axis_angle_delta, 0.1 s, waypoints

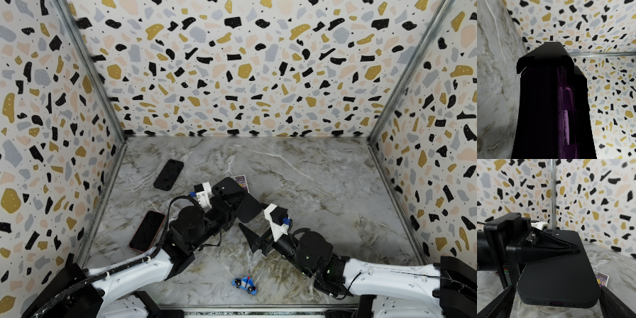R 215 9 236, 71 71 -2, 71 -71 0, 84. L 275 44 243, 70 -71 -2, 1 -1 100, 9. Camera -138 62 889, 65 -1 -76, 0 -100 1

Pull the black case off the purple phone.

right position: 0.0 0.0 0.0; rotation: -0.32 -0.19 -0.93 0.4; gripper: 7.9
left position: -0.1 0.0 0.0; rotation: -0.98 -0.18 -0.12 0.6; gripper: 0.0
